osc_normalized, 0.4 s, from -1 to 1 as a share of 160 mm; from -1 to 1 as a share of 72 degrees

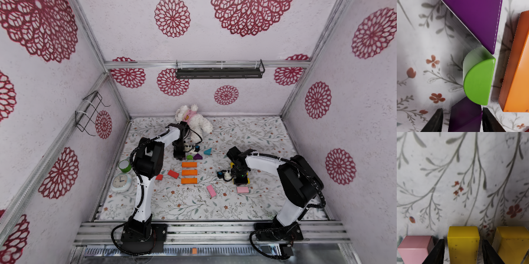R 246 -156 18, 0 0 -100, 100 0 0, 42. L 407 164 21, 0 0 -100, -100 0 0, 46. Camera -128 52 887, 64 0 -77, -1 -100 -1

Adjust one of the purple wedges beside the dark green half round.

[-0.005, 0.002, 0.386, -0.001, 0.001, 0.000, 0.10, 0.005, -0.001, 0.003, -0.001, -0.002, 0.000, 0.54]
